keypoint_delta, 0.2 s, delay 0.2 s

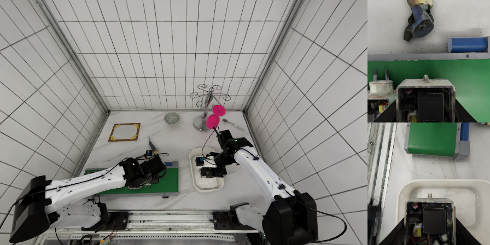R 113 659 247, -49 87 -7, -11 1 99, 59. L -172 702 238, -2 94 34, 100 2 1, 59. Camera 800, 0 76 65, 100 0 0

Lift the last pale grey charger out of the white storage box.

R500500500498500514502500486 L498502499485497508512498505
